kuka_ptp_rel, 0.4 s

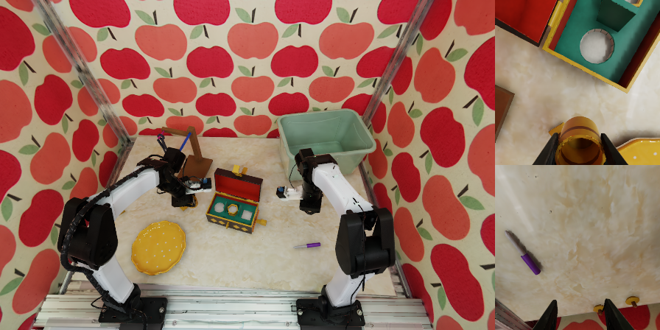R joints 10 100 80 -71 8 -67, 310 -272 122, 0 -15 -99, 97 -23 4, 46. L joints -16 104 78 -54 15 62, 346 158 100, 9 -30 -95, -98 -20 -3, 39. Camera -87 -64 885, 61 2 -79, 1 -100 -1

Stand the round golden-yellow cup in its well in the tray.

R: PTP_REL {A1 -7.11, A2 -0.55, A3 -1.89, A4 2.30, A5 2.59, A6 -8.06}
R: GRIP(45.0)
L: PTP_REL {A1 -5.85, A2 2.45, A3 5.54, A4 -2.06, A5 0.41, A6 2.11}
L: GRIP(0.0)
